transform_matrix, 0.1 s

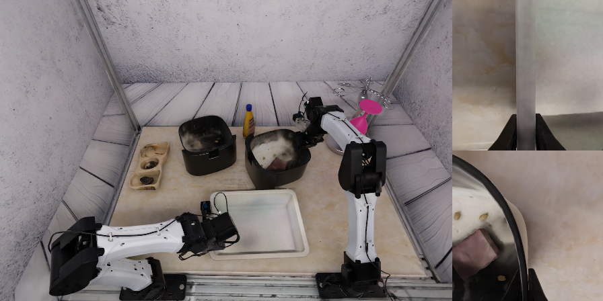R 505 -241 106, 26 12 -96, 31 -95 -3, 3. L 134 122 71, 37 -10 -92, 4 -99 12, 14. Camera -176 53 880, 65 2 -76, 0 -100 -3
right matrix: 0.916 0.306 0.260 0.505 0.285 -0.951 0.117 -0.241 0.284 -0.033 -0.958 0.106; gripper: 0.003
left matrix: 0.928 0.037 0.371 0.134 0.079 -0.992 -0.100 0.122 0.364 0.122 -0.923 0.071; gripper: 0.014

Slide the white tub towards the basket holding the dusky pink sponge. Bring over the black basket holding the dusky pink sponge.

right matrix: 0.916 0.304 0.263 0.498 0.255 -0.945 0.204 -0.229 0.311 -0.119 -0.943 0.162; gripper: 0.000
left matrix: 0.928 0.028 0.370 0.134 0.069 -0.993 -0.100 0.123 0.365 0.118 -0.923 0.073; gripper: 0.007
